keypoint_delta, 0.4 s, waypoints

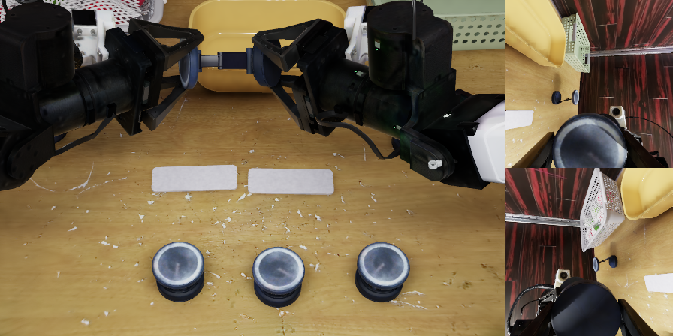R 23 503 557, -72 24 65, 27 96 -5, 57. L -71 510 564, 76 21 62, 22 -97 6, 61. Camera 726, 0 78 63, 100 0 0

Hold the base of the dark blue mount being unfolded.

R498493491531557516514476518 L501505499463564525472482526
